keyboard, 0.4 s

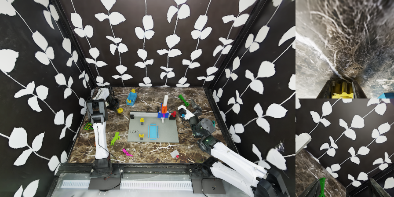R 240 579 433, -19 -10 98, 67 -74 5, 69. L -258 866 583, 26 97 -5, 20 -1 98, 28. Camera 883, 1 77 63, 100 -1 0

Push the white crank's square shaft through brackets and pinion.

R> d3 f3 s2 k1 x26 L> r7 x28
